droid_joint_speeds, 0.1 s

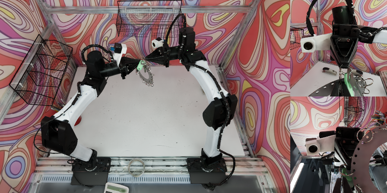R joints 19 111 116 -17 -83 79, 362 -1 437, -22 98 -3, -2 -4 -100, 2. L joints -17 85 74 16 56 -8, 354 45 418, 28 -96 4, -96 -28 8, 2. Camera -184 -1 937, 56 2 -83, 1 -100 -2

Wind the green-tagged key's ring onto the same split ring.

[0.00, 0.00, 0.00, 0.00, 0.00, 0.00, 1.00, -0.02, -0.01, -0.27, 0.64, -0.09, -0.29, 1.00]
